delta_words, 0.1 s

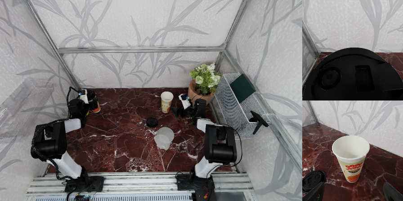R 171 735 562, -59 33 74, 78 0 62, 94. L -429 723 613, -1 25 97, 100 0 1, 79. Camera 894, -1 77 63, 100 1 0

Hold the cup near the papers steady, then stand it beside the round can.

R right 0 open 1 L left 5 down 12 near 2 tipnear 1 ccw 1 close 2
